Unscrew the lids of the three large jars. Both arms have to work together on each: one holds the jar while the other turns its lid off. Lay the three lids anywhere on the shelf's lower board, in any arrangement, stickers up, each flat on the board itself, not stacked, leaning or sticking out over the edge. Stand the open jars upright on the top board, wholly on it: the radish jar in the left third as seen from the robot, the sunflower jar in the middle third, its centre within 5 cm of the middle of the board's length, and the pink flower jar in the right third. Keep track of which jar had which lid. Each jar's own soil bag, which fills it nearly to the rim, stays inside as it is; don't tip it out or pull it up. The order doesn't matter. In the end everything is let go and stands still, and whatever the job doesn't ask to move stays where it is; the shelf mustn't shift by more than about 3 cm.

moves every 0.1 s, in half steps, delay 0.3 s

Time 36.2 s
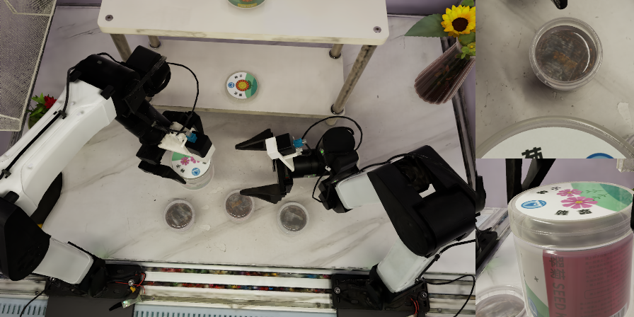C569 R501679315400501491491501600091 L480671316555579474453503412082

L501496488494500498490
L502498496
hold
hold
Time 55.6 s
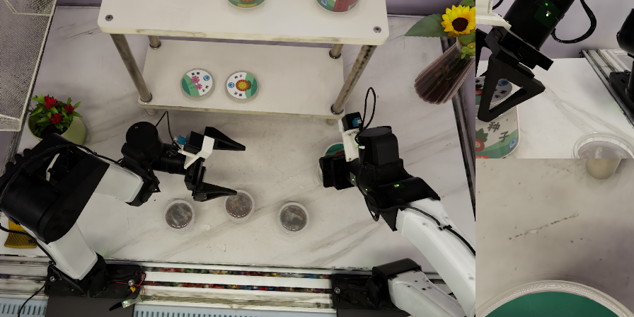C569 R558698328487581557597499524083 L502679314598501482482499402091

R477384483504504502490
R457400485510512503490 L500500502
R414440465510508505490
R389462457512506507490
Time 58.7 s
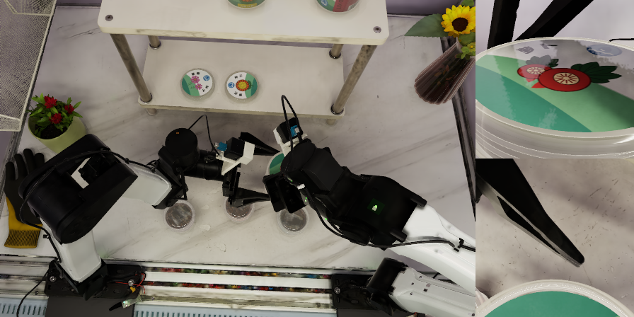C569 R523670312471578556589500546083 L522679311599502484484498401091

L517498491502504498500
L510500495
L504500498
hold
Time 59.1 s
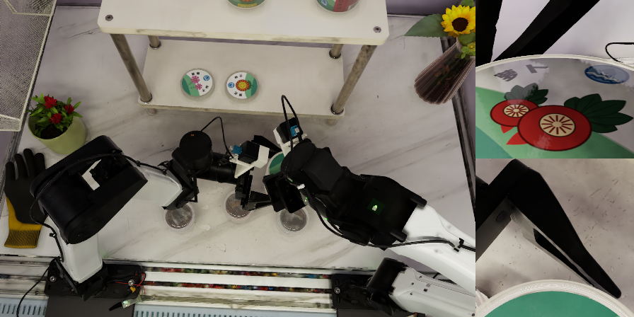C569 R523670312471578556589500546083 L527679310598502482482498402091

L502496498
L500496498
L502496498
L500496498
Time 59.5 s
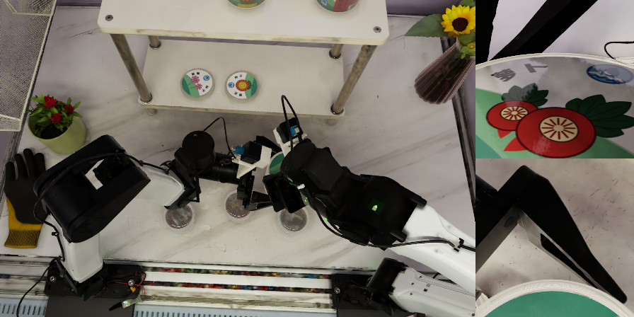C569 R523670312471578556589500546083 L527680310598502482482498402091

L500496500
hold
hold
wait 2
R496500498500496498490 L500500500500498500460
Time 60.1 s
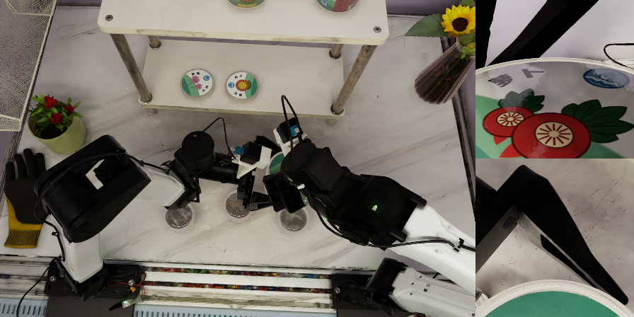C569 R523670312471578556589500546083 L527680310598501482482499402091

R492500496500492498490 L500500500500498500460
R481500487500472498490 L500500500500500500460
R471500478500450498490 L500500500500500502460
R462498466500420500490 L500500498500500502460
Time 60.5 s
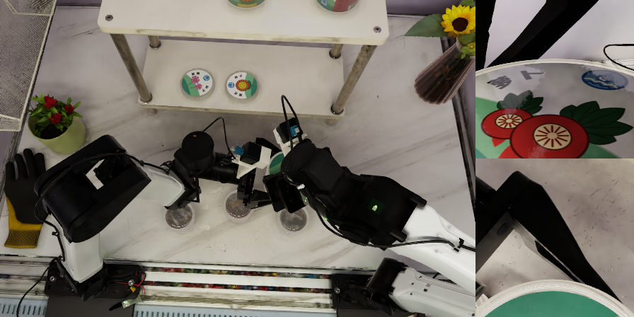C569 R523670312471578556589500546083 L527679310598501482482499402082

R455498451500392502490
R458500440502376506490
R464498432503368510490 L500504498
R472500432501370512490 L500504498
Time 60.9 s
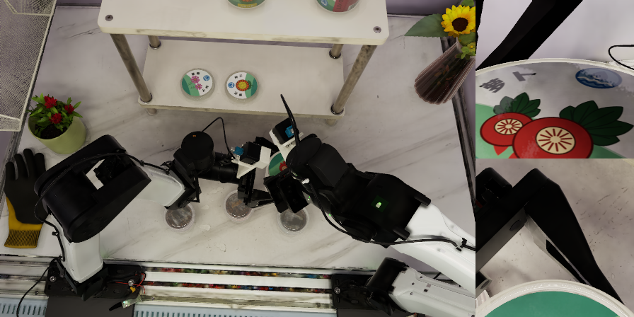C569 R522670312463578550578497562083 L527679310599500483483501401082

R480500433499376512490
R488498437499382512490
R494494436497386512490 L498494504
R502492436495388510490 L498494504
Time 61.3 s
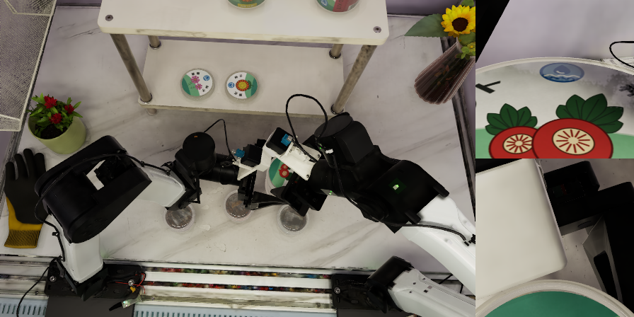C569 R522671309445579527540496592083 L528680309598502481481501402082

R510492435492392508490 L498494504
R513490441488402507490 L498496504
R515486447486412505490 L498498502
R511480455484432503490 L498498496
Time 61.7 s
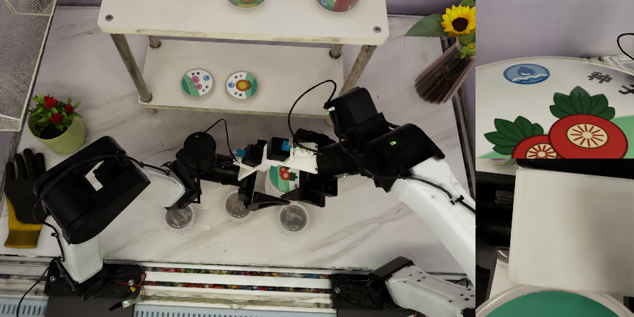C569 R522670308438579499495497600083 L528680309598502481481500402082

R506474466480456503490 L498494496504504496490
R501466478480480505490 L498496496506502496490
R499460486482496505490 L500496496504502496490
R497468488484502505490 L502496494506502496490
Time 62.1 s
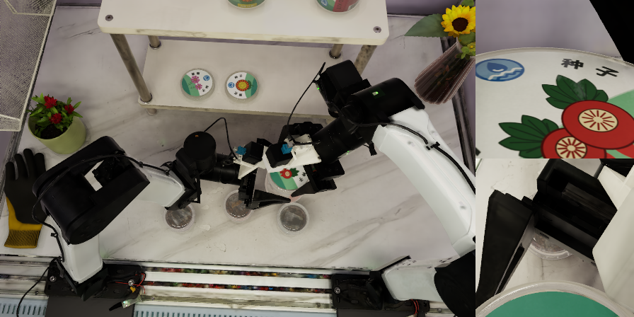C569 R523669309444580479461497592083 L528680310599502483483497401082

R497480490484504505490 L502496492506502496490
R501490482482504503490 L502500496
R503496478480504503490
R505498476478504503490 L500506500
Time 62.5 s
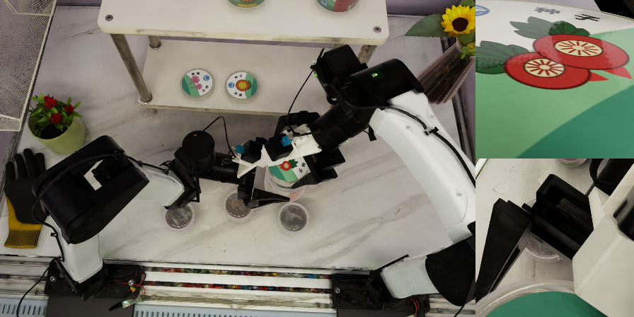C569 R521664311444580480458493590083 L527679310598501483483497402082

R505498476478504503490 L500508500
R505498476478504503490 L500508500
R505498476480504503490 L500506500
R503498476480502503490 L500504500
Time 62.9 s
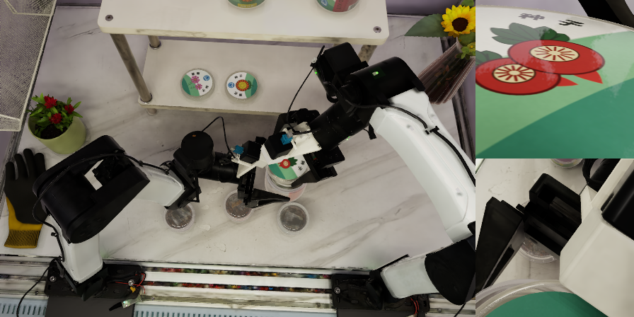C569 R521664312444580480458493590083 L527679310598500483483499402082

R501500480484502501490
R501502484488500501490
R502502492494500500490
R502502496
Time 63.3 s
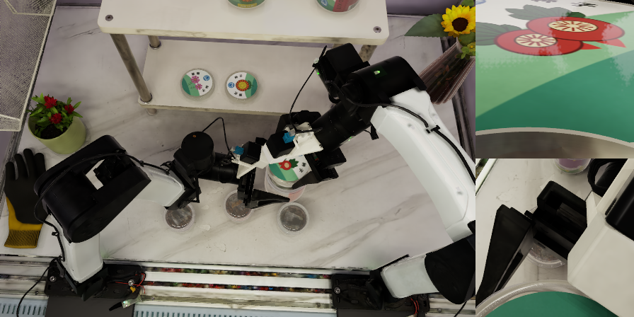C569 R522663310442578476459498591083 L527679310598501482482499402082

hold
hold
hold
hold
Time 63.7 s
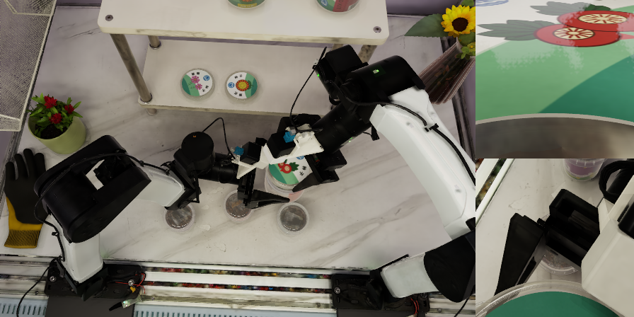C569 R522663309442577474460500591083 L527679310598501482482499402082

hold
hold
hold
R500500500 L486496501502500498490
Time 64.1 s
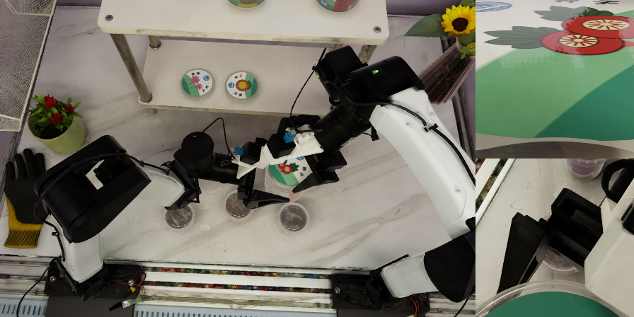C569 R522663308442577474460501591083 L527679310598501482482499402082

R502498500500500498490 L472490502504498496490
R500496500 L434488508504490496490
R500494502 L405480516506484494490
R495490514502508500490 L373480528500476500490
R490488527504516502490 L364482532494472504490
R485490557506536508490 L368484538483464513490
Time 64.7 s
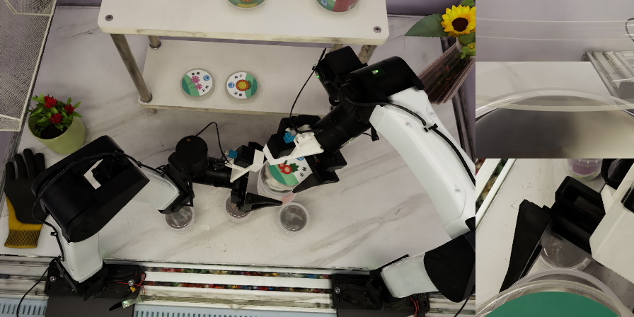C569 R522663308442577473460501591083 L519684310599504488488495401082

R481492583511552513490 L380490539469460520490
R488498605511574517490 L396464542469458518490
R493496615511586521490 L405446546469456518490
R501492618514594525490 L409422548477454513490
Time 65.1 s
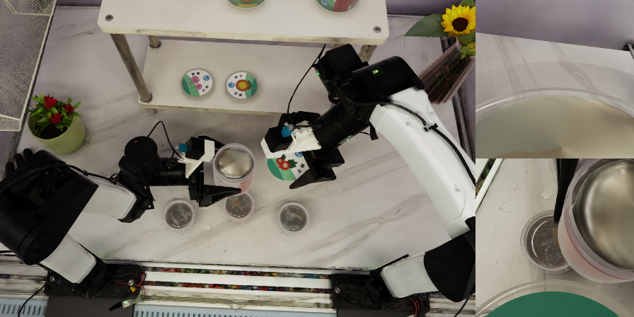C569 R521664313439577481471501596083 L497680317599508509510489401082

R507490620516596525490 L413402553485452509490
R515492619517598523490 L413382559492450506490
R521490621519600521490 L411374561496450504490
R527490621523600521490 L408368562498450504490
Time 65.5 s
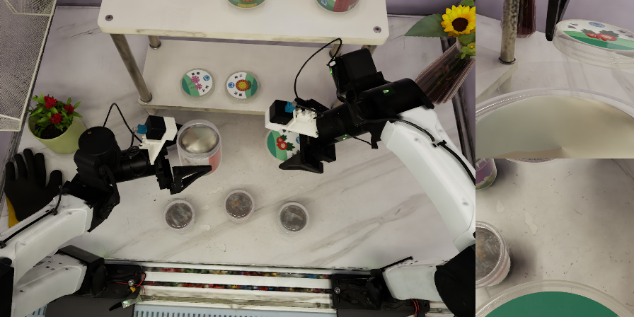C569 R522670325431572508513502599083 L482664324594512532534486407082

R531486618525602521490 L403366560500448502490
R533486610527600520490 L399356560504444502490
R532484606529600520490 L393348560508440502490
R528490597529592516490 L398344576518434501490
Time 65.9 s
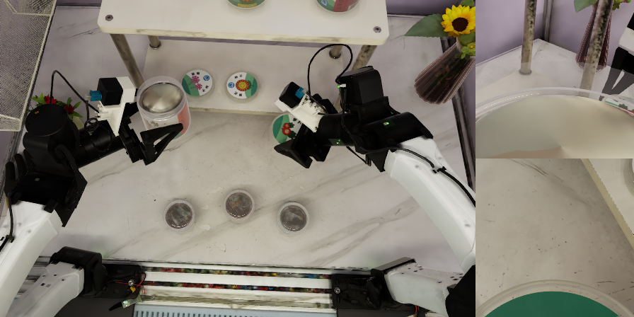C569 R526677337439570538556503583083 L468642335582511556557490419082

R525494589527586512490 L403350592524430501490
R517512591516570505490 L435386614524432497490
R513532589506556500490 L459408627524432495490
R512536603498544494490 L498442634520442493490
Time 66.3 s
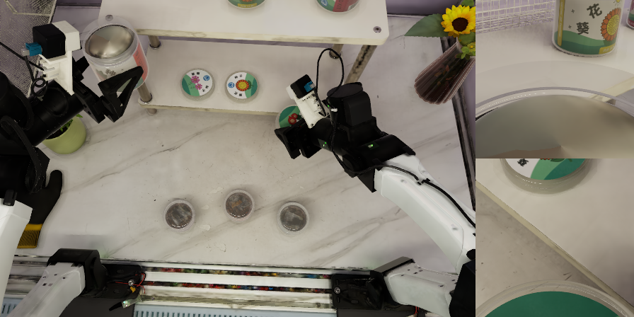C569 R530683346459567562584502554083 L454618346561505579579498439082

R505522620496534492490 L516450635520448493490
R498500626500528496490 L523454625520458493490
R501500616500524496490 L529456614520468493490
R507502588498518496490 L527458579520480493490
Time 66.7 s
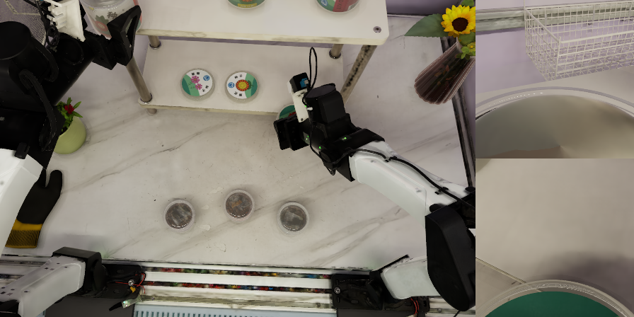C569 R531697356476575561594501535083 L456617369540506591592499460082

R506502568498512496490 L527458552520492493490
R503502546498508496490 L515466521516498493490
R502504534498506496490 L510478507512502495490
R502502528502506498490 L504486500508502496490
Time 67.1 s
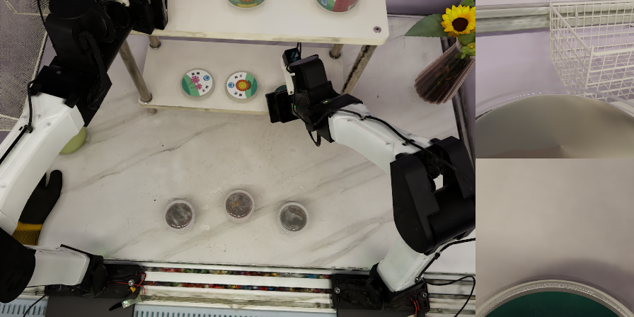C569 R530699370481578560596501529083 L463621385531506595595500469082

R502500526504506498490 L502494498504502498490
R503500522504506498490 L502494498
R503500520504506498490 L500494498
R503500518504506500490 L500494498
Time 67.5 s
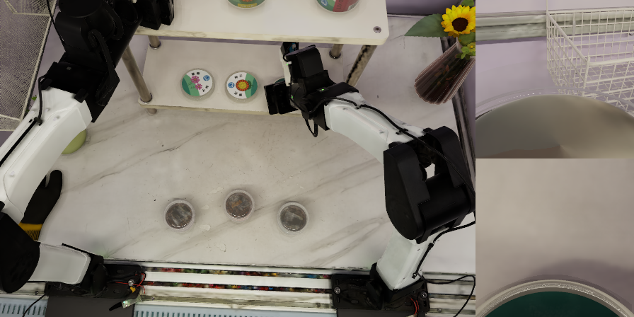C569 R529699373483579559596500528083 L464621386531503595595500469082

R503500518504506500490 L500494498
R503500518504506500490 L500494498
R503500518504506500490 L500494498
R503500516504504498490 L500494498
R503500510 L502494498
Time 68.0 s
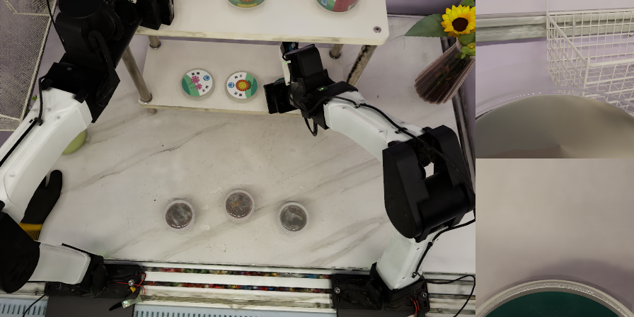C569 R529699374483579559596500528083 L464621386531503595595500469082

R502500506 L500494498
R502500504 L500494498
R504500502 L500494498
L500494500
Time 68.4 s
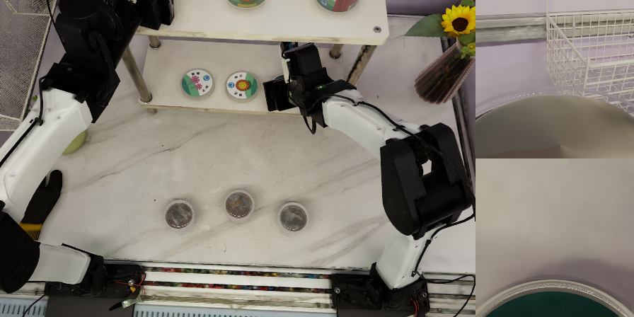C569 R529699375483578560596500527083 L464621386531503595595500469082

L500494500
L500496500
R502500502502500500514 L500496498502500498514
R502500502502502500510 L500496500502500500511
R504494498502502500509 L498498494500500500510
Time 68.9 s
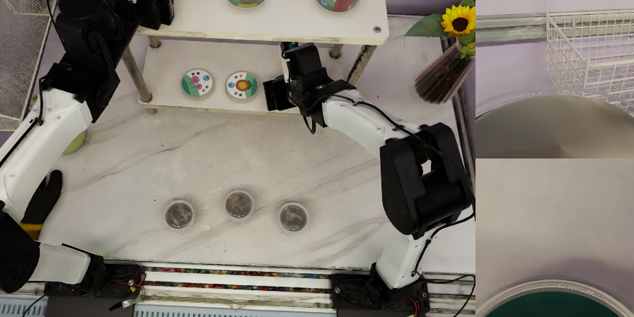C569 R529699376483578560596500527083 L464621386531503595595500469082

R502492492504500502500 L497502488
R507484476504502502500 L490508469494500502500
R512476459504504500500 L483508451492500502500
R515464421502506498500 L473508421490500503500
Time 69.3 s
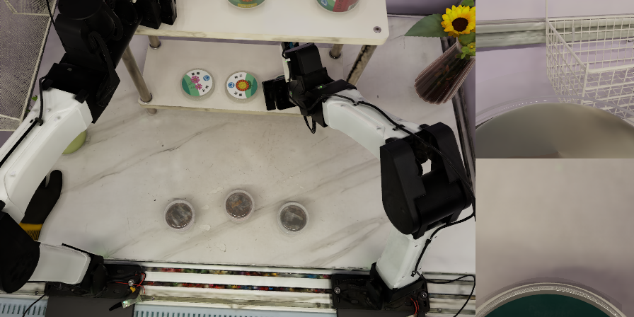C569 R530699376484578561597500526091 L464621386531502595595500469091

R514454395500508496500 L468512402488500505500
R508438369498506496500 L461520382486500505500
R494424360 L456522372484500505500
R489410376504498502500 L459518378486500505500
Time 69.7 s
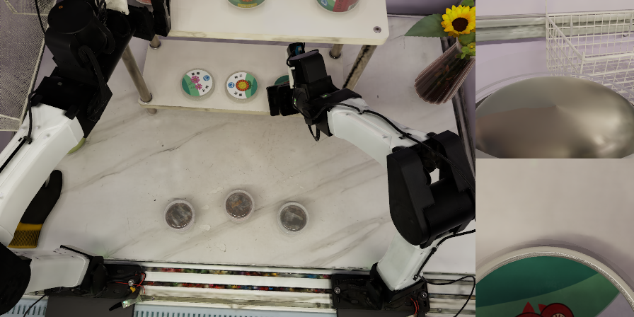C569 R534699368488578561598498521091 L461620375531502595595500469091

R490408394506496504500 L461514390490500503500
R488414437510494507500 L473508423494500502500
R484428463513494511500 L483508451498500500500
R487454481509496510500 L493516480494500502500
